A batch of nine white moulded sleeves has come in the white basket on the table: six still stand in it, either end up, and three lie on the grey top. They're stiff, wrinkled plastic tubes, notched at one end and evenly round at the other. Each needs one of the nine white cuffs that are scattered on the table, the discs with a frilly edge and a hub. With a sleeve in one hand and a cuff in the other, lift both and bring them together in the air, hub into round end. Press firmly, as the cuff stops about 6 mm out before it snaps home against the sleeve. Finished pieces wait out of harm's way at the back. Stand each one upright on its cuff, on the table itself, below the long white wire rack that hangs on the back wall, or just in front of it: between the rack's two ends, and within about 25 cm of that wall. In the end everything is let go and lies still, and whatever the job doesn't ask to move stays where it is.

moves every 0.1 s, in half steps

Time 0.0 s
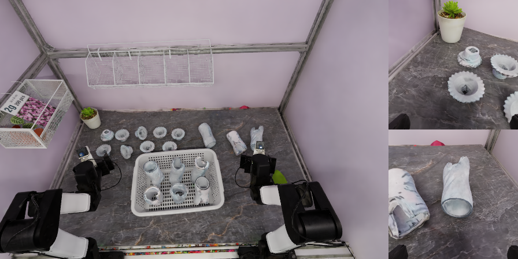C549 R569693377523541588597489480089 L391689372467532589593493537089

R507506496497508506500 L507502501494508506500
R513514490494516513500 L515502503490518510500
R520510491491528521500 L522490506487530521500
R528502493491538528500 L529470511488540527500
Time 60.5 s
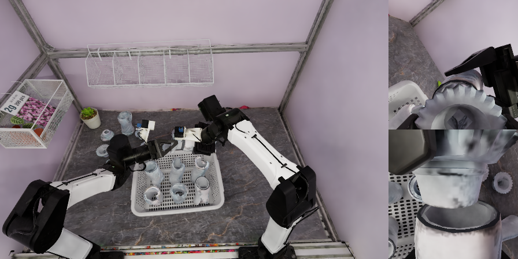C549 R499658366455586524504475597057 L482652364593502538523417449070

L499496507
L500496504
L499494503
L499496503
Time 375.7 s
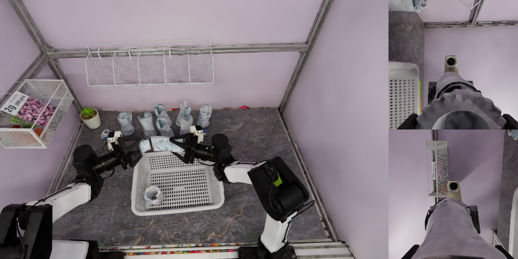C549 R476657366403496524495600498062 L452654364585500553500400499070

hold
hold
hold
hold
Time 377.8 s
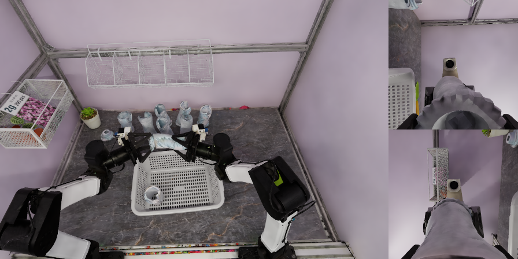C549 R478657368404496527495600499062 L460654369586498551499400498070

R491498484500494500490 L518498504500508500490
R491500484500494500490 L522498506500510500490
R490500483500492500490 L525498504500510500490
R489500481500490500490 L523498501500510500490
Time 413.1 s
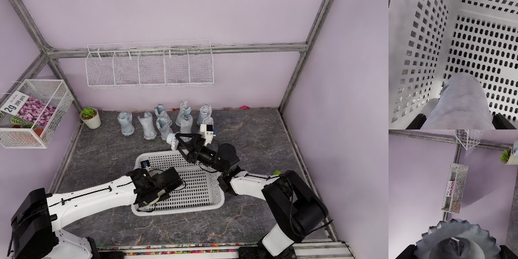C549 R483646363412484544491598518070 L461686332486590541595500532058

R510506501502492495490 L495408535517494493490
R510504501502494496490 L492416539519494489490
R510506501503492494490 L484416553529490479490
R510506501503490494490 L475414565539486471490
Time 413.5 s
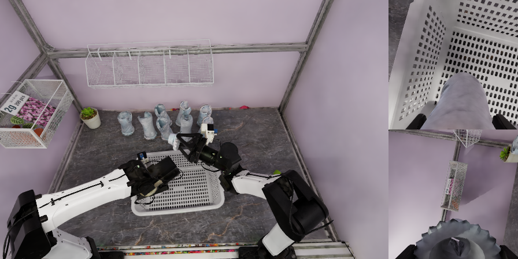C549 R484646363410485542492598519070 L460678337490589544593493535058

R511508503503490494490 L461414573546480463490
R509508504503490494490 L456420573547478462490
R508508502503490494490 L455424571547480462490
R508504502504490495490 L461424573549480461490
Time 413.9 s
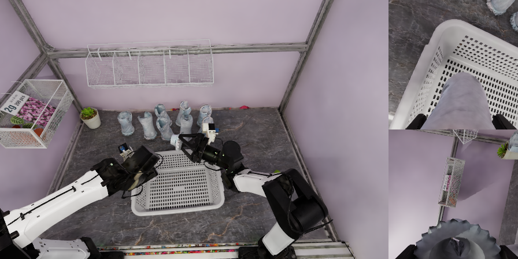C549 R486648364409487538494598519070 L451670345499582557585471543058

R509502504504490495490 L471420571551486460490
R509500504506490494490 L479416569553490456490
R510496506507490496490 L488412564555496455490
R509494504507488496490 L492408562557498454490
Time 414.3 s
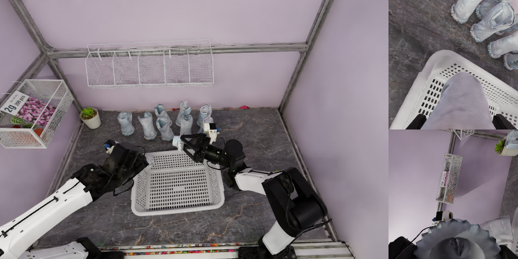C549 R487650364407489535495598519070 L446665353508571570575449542058

R510494506507488496490 L496406558557502454490
R509492504507488496490 L499402556558502453490
R509492504508490498490 L509404548556510452490
R509492504508490498490 L516402541554516453490
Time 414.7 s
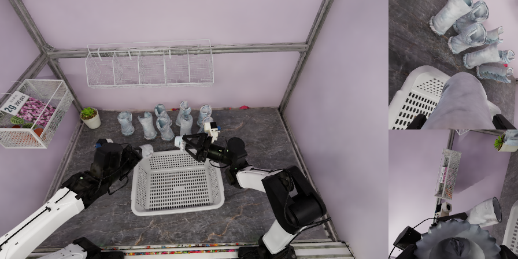C549 R489651364405490531496598519070 L444661358521556580563430532058

R510494506508490498490 L528400533553524452490
R510490506510490497490 L534396527553528452490
R510486506511488499490 L537396520551530453490
R509486504512488498490 L535396517550530451490
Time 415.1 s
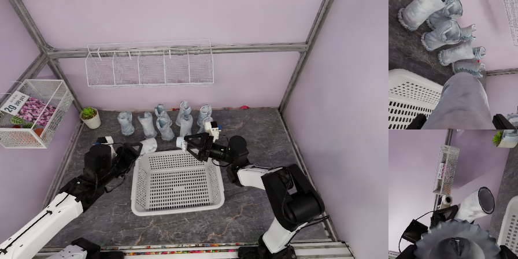C549 R490652365404491527497598519070 L447658362539540583551415517058

R510490506511488499490 L537402509542532453490
R509490504511490499490 L538410502535534452490
R509490504511490499490 L546418497527538455490
R511488503511490499490 L548428491521540456490
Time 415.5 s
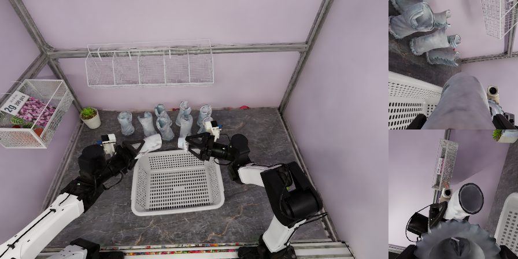C549 R491653365403492522497598520070 L452654362558526577534406506058

R512488505511490499490 L549430489518542458490
R513488506511490499490 L548426487518542458490
R511490507511490499490 L546424488518542458490
R511490507511490499490 L543426487519540460490
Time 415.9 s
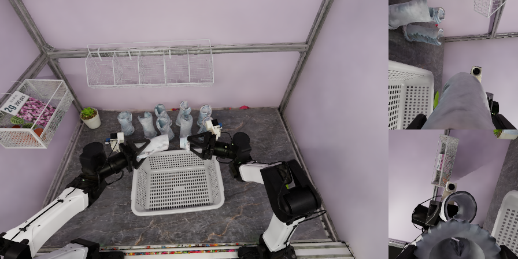C549 R493654366402493518497598522070 L459653361576516563518402504058

R507488505509492500490 L530430488521530468490
R507488505509492500490 L525436488519524473490
R506488506509494500490 L519440489518522476490
R507488508509494500490 L517448493517518477490
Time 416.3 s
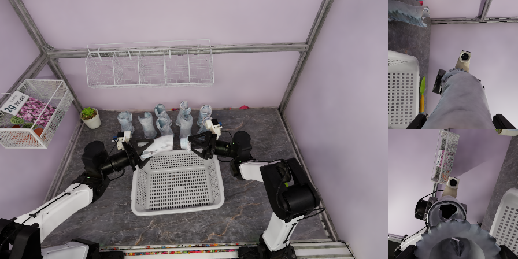C549 R494654366401493515497597523070 L463651360585508552507400504058

R507488508507496501490 L510458497515512482490
R507486508507498501490 L504462500515506487490
R505486509507498501490 L501464502516502491490
R505486509507500501490 L498468505515498494490
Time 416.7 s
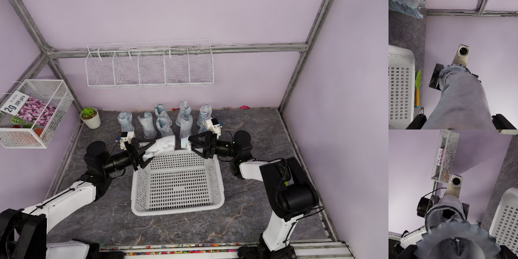C549 R494654366401493514497597523070 L465652360587505548503400506058

R505486509507500501490 L496468505515498494490
R504490507 L496464505517498493490
R502494503 L496462505518498495490
L495462503518496495490
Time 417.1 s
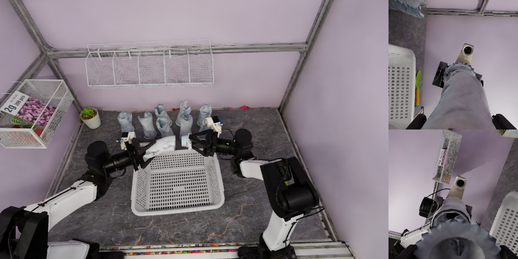C549 R494653367401493514496596526070 L465653360588505548502400506058

L497460502518496495490
L495460503518496495490
L495464503516496496490
L497468502514496497490
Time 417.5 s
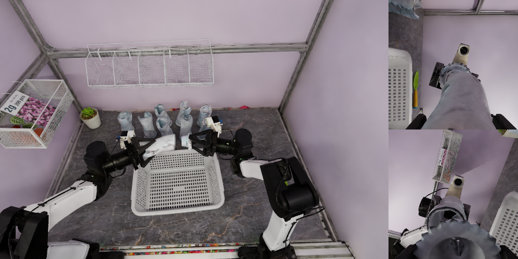C549 R494652367401493513496596526070 L465650361588502548501400503058

L497476502510496497490
L497482499508498498490
L497488499
L500496500
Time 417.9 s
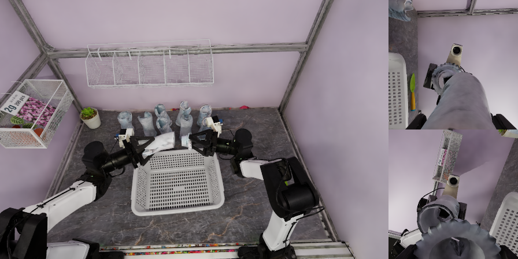C549 R494652367401493513496596526070 L464648361588499548500400498058

hold
hold
hold
hold
R498500501495502496490
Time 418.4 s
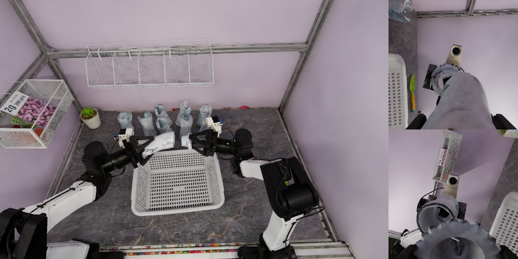C549 R494653367401493513496596526070 L464647361587499549500400498058

R496500500492504493490
R489480493493506492490
R484454484499506494490
R478444482506506499490
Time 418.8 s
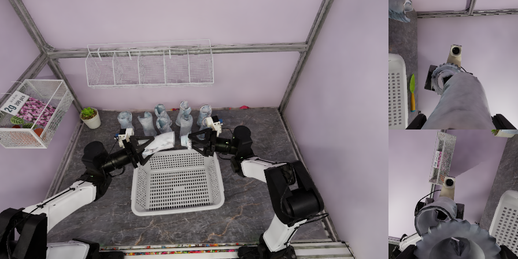C549 R494651367401497516500597523070 L464647361587499549500400498058

R474452483510502501490
R478476490
R484490493
R491490496
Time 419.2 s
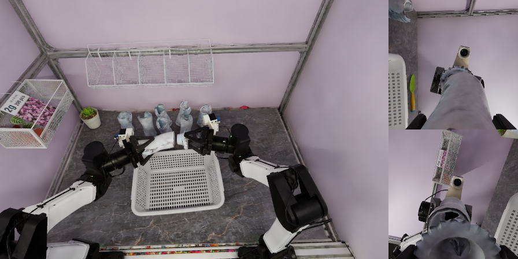C549 R491648366401496516500597525070 L464647361587499549500400498058

R493488495
R495486496
R494486494
R496486493
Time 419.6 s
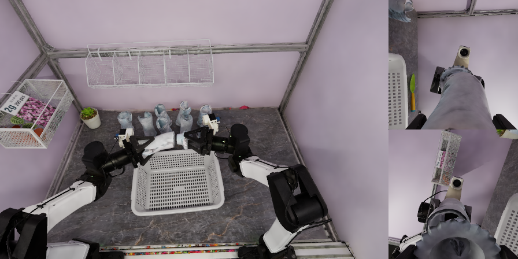C549 R490648366401497516501597525070 L464648361587499549500400498058

R496486493
R496486493
R499486494
R501490497
